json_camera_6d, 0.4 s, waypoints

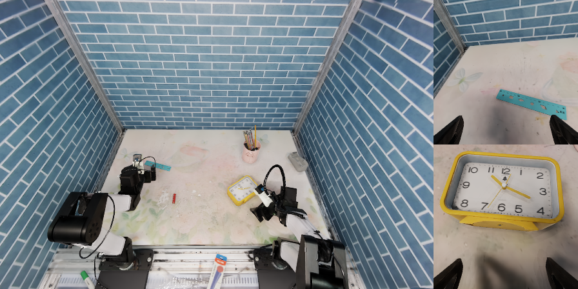R 204 286 895, -45 8 89, 75 -50 43, 92. L -370 111 934, -13 -47 88, 99 3 16, 92. Camera 899, 1 -65 -76
{"right": {"position": [0.204, 0.286, 0.895], "rotation": [-0.479, -0.863, -0.161, 0.754, -0.498, 0.429], "gripper": 0.092}, "left": {"position": [-0.370, 0.111, 0.934], "rotation": [0.096, -0.884, -0.458, 0.988, 0.026, 0.155], "gripper": 0.092}}

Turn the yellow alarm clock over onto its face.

{"right": {"position": [0.199, 0.285, 0.892], "rotation": [-0.476, -0.859, -0.188, 0.734, -0.505, 0.453], "gripper": 0.092}, "left": {"position": [-0.370, 0.111, 0.934], "rotation": [0.096, -0.884, -0.458, 0.988, 0.026, 0.155], "gripper": 0.092}}
